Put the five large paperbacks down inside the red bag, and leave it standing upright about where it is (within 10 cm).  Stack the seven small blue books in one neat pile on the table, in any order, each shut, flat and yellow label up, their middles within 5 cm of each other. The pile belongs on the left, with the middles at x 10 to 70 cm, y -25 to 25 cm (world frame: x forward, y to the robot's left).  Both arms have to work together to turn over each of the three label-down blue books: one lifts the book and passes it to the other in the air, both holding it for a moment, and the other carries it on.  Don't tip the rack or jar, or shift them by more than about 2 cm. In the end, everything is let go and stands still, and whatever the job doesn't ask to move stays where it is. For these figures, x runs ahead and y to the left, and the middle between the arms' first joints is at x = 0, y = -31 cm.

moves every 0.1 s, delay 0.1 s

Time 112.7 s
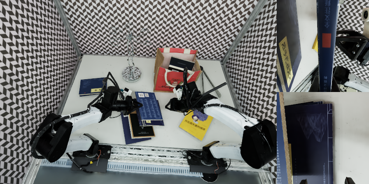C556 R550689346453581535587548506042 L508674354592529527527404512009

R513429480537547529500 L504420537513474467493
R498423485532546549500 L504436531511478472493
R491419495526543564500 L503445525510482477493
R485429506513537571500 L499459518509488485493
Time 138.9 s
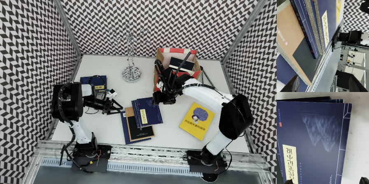C556 R533688353470595507594528520069 L479688354596528491528404494052

L500494495493501494500
L501497490491501496500
L501499488491501497500
L502499487491501498500
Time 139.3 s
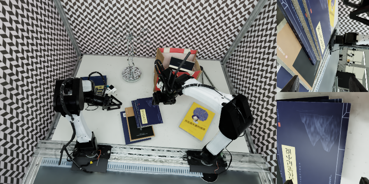C556 R533688353470595507594528520069 L479686356596525492524403491052

L502500488491501498500
L502500488490501499500
L501500489491500499500
L501500490493500499500
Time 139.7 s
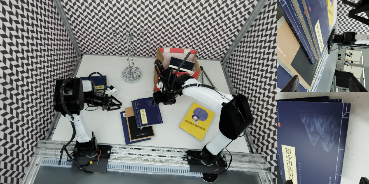C556 R533688353470595507594528520069 L479686355597524491523403495052

L501500492495500499500
L501500495497500500500
hold
hold
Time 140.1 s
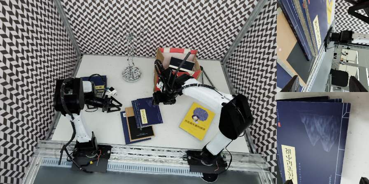C556 R533688353470595507594528520069 L479686353597523490523403499052

hold
hold
hold
hold
R501506503501499501500 L503508500
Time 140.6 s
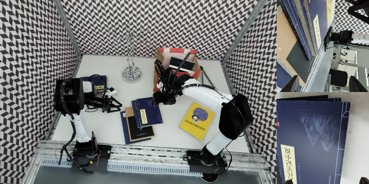C556 R533688353470595507594528520069 L479686353597523490523403500052

R502513505502498502500 L506515500
R503521506502498502500 L509525501
R501524508503498503500 L513531503503499500500
R498524507503500503500 L514533503502499500500
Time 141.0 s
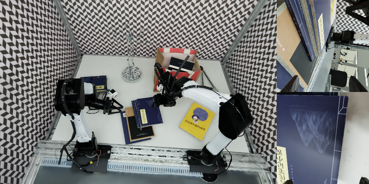C556 R535695352471596505594527520069 L482692351597523489523403501052

R495522506503501503500 L514532502
R491516505502501502500 L510523506502499500500
R489512505502501502500 L506515507
R486506503 L502507509504499499500
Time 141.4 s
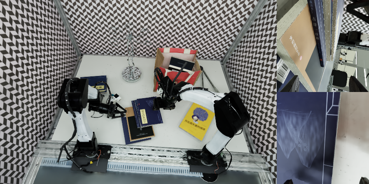C556 R534702352471596505594527520069 L485699350597524489524403503052

R486503501 L501502508504500499500
R489500502 L500502505
R493498503501500501500 L500501505
R496497504 L500501505
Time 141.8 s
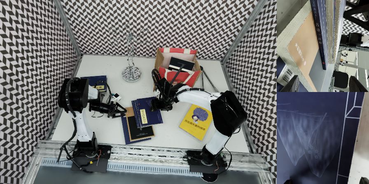C556 R531704351471595505594528520069 L485700351597524490524403502052

R496496504 L501501505
R496496504 L501501504
R496496504 L500501505
R496496504 L500500504
R496496504 L500500503
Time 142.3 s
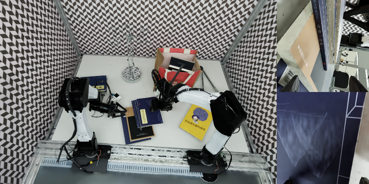C556 R531704351471595505594528520069 L485700352597523490524403500052

R496496504
R497496503
R499497502
R500498501
